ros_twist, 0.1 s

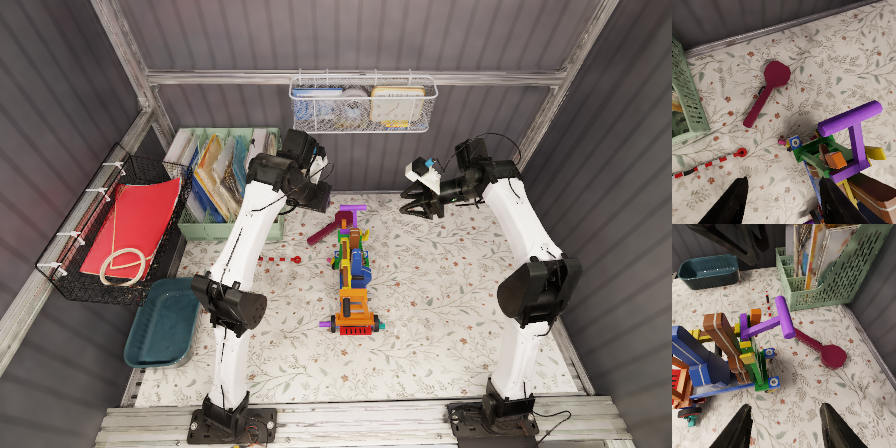R 446 -125 288, 17 84 -51, 98 -20 0, 46. L 449 101 297, 47 -29 -84, -38 -92 10, 49. Camera -107 67 894, 63 -1 -78, -2 -100 0

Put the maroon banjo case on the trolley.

right_twist: {linear: {x: 0.000, y: 0.000, z: 0.000}, angular: {x: 0.00, y: 0.00, z: 0.00}}
right_gripper: {position: 0.046}
left_twist: {linear: {x: 0.106, y: 0.040, z: -0.100}, angular: {x: 0.06, y: -0.13, z: -0.25}}
left_gripper: {position: 0.045}
